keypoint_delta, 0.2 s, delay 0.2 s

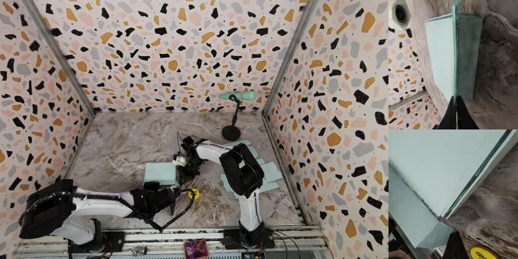R -52 812 369, -48 80 -36, 67 59 45, 0. L -170 792 351, -7 60 80, 3 80 -60, 1. Camera 858, 1 75 66, 100 -1 0

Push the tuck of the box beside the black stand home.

R498501495486489495491496498 L500500500500497503500504497
